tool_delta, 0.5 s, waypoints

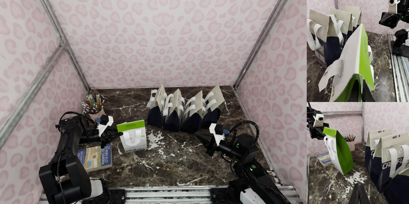R 184 636 327, -84 8 54, 54 5 84, 0. L -163 638 342, 92 28 26, 30 -11 -95, 8. Camera 879, -2 77 63, 100 2 0

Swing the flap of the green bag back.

R483436490536498492500 L515548552488502498492
